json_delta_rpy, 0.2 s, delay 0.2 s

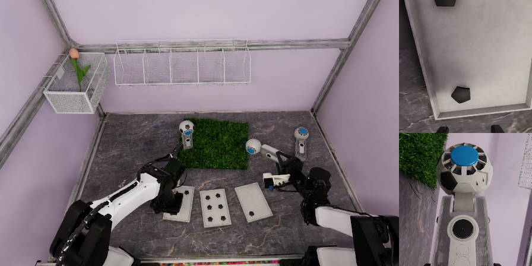R 356 -246 144, 92 35 -15, 10 15 98, 47. L 198 171 56, 0 -7 -100, -22 -97 7, 32. Camera -120 67 878, 64 -1 -77, -2 -100 -1

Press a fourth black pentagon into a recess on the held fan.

{"right": {"position": {"x": -0.1, "y": -0.7, "z": 0.7}, "rotation": {"roll": -1.1, "pitch": -0.5, "yaw": -0.3}, "grip": 0.01}, "left": {"position": {"x": -0.7, "y": 1.2, "z": -6.4}, "rotation": {"roll": 0.6, "pitch": 0.3, "yaw": 0.6}, "grip": 0.34}}
